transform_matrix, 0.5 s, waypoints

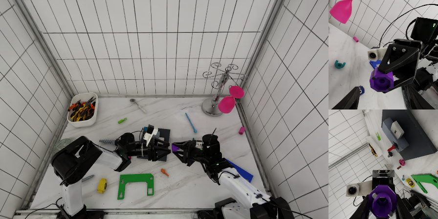R 262 -113 161, 47 81 -35, -59 -1 -81, 37. L 264 -74 159, 6 -100 -2, -82 -6 57, 67. Camera -126 -65 893, 65 0 -76, 0 -100 -1
right matrix: 0.659 -0.588 0.469 0.262 -0.584 -0.007 0.812 -0.113 -0.474 -0.809 -0.348 0.161; gripper: 0.037
left matrix: 0.571 -0.819 0.057 0.264 0.018 -0.058 -0.998 -0.074 0.821 0.571 -0.018 0.159; gripper: 0.067

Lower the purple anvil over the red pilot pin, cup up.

right matrix: 0.661 -0.586 0.469 0.262 -0.584 -0.009 0.812 -0.113 -0.471 -0.811 -0.348 0.161; gripper: 0.000
left matrix: 0.580 -0.813 0.046 0.266 0.015 -0.046 -0.999 -0.092 0.814 0.580 -0.015 0.158; gripper: 0.068
